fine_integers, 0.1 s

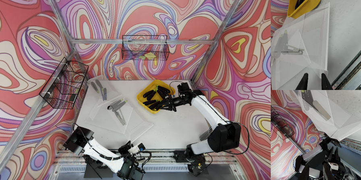R 257 -104 248, -3 89 -45, -53 -39 -75, 25. L 54 101 118, 79 -19 -58, -57 -54 -61, 21. Camera -137 73 892, 64 -1 -77, -1 -100 0
25712,-10430,24773,-19792,5539,3804,2473,5359,10138,11762,-22013,13189,-12651,2101

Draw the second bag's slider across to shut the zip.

25712,-10430,24772,-19768,5541,3822,2459,6204,10746,13618,-21672,13288,-12405,2186
